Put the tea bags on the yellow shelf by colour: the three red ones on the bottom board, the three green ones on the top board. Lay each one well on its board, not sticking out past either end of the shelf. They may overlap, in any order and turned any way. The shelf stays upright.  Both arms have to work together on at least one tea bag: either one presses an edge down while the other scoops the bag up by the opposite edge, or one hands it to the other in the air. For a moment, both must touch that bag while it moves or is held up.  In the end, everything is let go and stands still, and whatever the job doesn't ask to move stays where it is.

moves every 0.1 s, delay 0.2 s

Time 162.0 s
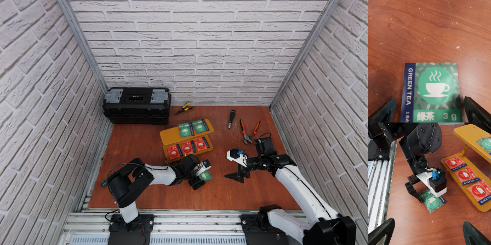C552 R547688331419556519522499598089 L522732339559575529545498411089

L500510498
L500509498
L500509497
L500509497
L500509498
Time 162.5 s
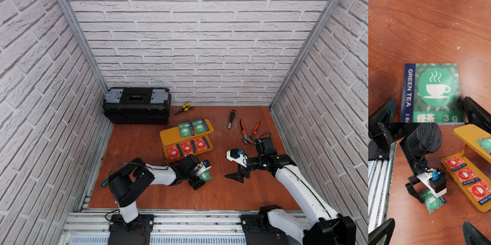C552 R547688331419556519522499598089 L523732340560575529545499411089

L499507498
L499505498
L498505497
L498505497
L498505497
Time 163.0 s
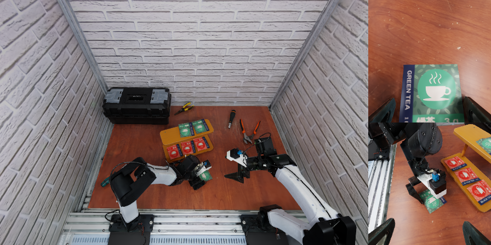C552 R547688331419556519522499598089 L523733340560574529544499410089

L497505497
L497505497
L497505497
L497505497
L497505497
L497505497
L497505497499500502484
L497504497499501502484
L497504498499500502491
L496504497498500502495
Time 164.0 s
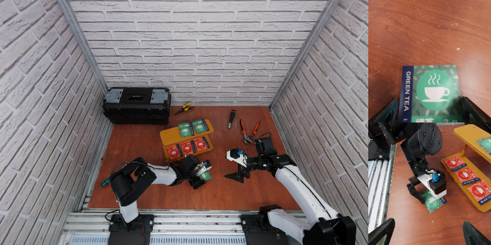C552 R547688331419556519522499598089 L524733340561574529544499410078

L496504498498500502495
L496504497498500502495
L497504497499500502505
L497504497
L497503498
L498503499
L498503499
L498503499
L498503499
L498503499
L498503499
L498503499
L498503499
L498503499
L498503499
L498496499
L498489499
L498480499
L498472499
L499467500
L503463503502500498500
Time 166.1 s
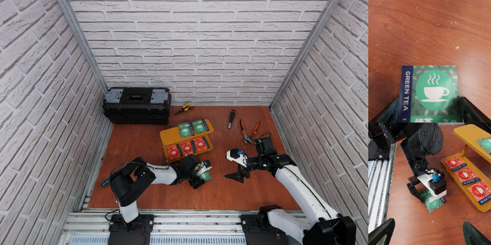C552 R547688331419556519522499598089 L522733338558577526543497410078

L508464508505500495500
L512466511507500493500
L515466513508500491500
L516467514509500490500
L517467515509499490500
